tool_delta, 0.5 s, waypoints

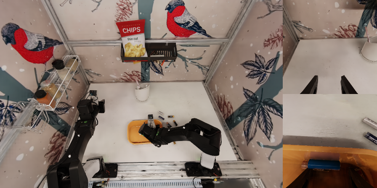R 55 836 376, -8 70 71, 99 -1 12, 63. L -274 644 472, 5 39 92, 100 -1 -5, 37. Camera 858, -1 77 63, 100 1 0

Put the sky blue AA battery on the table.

R505491500504499501501 L500500500500500500501
